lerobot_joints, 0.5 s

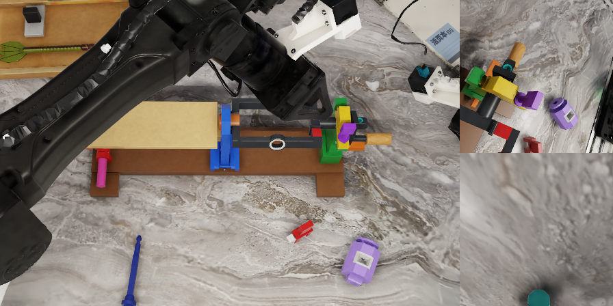R joints -9 116 81 -58 11 -64, 347 -391 25, -9 -17 -98, 82 -58 2, 35. L joints -43 125 123 -61 36 2, 307 -122 204, -12 -69 -72, -78 -38 50, 27. Camera -4 -6 834, 36 -2 -93, 1 -100 3
{"right_j1.pos": -8.5, "right_j2.pos": 116.3, "right_j3.pos": 81.1, "right_j4.pos": -58.4, "right_j5.pos": 10.7, "right_j6.pos": -63.9, "right_grip.pos": 37, "left_j1.pos": -43.1, "left_j2.pos": 124.9, "left_j3.pos": 123.2, "left_j4.pos": -60.6, "left_j5.pos": 35.9, "left_j6.pos": 2.2, "left_grip.pos": 29}

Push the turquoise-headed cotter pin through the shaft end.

{"right_j1.pos": -8.7, "right_j2.pos": 118.1, "right_j3.pos": 81.5, "right_j4.pos": -58.6, "right_j5.pos": 10.8, "right_j6.pos": -64.1, "right_grip.pos": 36, "left_j1.pos": -43.1, "left_j2.pos": 124.9, "left_j3.pos": 123.2, "left_j4.pos": -60.6, "left_j5.pos": 35.9, "left_j6.pos": 2.2, "left_grip.pos": 30}
